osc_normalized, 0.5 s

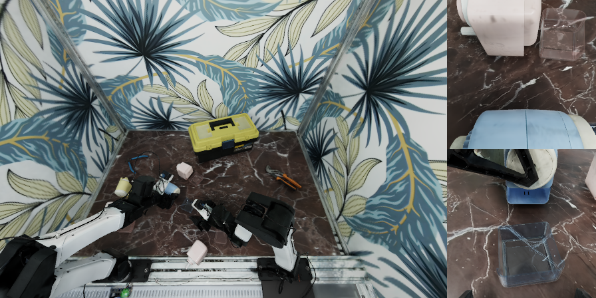R 217 46 26, 46 79 -39, 86 -50 0, 75. L 293 173 66, 60 -33 -73, -49 -87 -1, 80. Camera -42 -63 801, 62 -2 -78, -1 -100 1

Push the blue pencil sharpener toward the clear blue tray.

[0.000, 0.000, 0.000, 0.000, 0.000, 0.000, -0.64, -0.003, 0.000, -0.071, 0.006, 0.001, 0.008, 0.16]
